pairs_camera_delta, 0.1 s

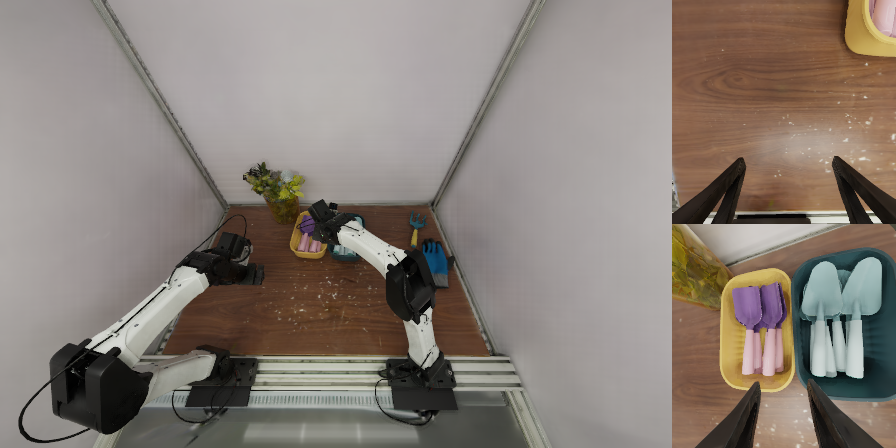R -42 45 809, -14 13 98, 97 23 10, 52. L -308 188 722, 2 36 93, 100 0 -2, 90. Camera 800, -2 -64 -77

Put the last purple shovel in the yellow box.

R: position x=+64 y=+43 z=-16 rotation rx=-4.1 ry=+1.1 rz=-4.8 grip=+10 | L: position x=+0 y=+0 z=+0 rotation rx=-0.1 ry=+0.0 rz=+0.0 grip=+1
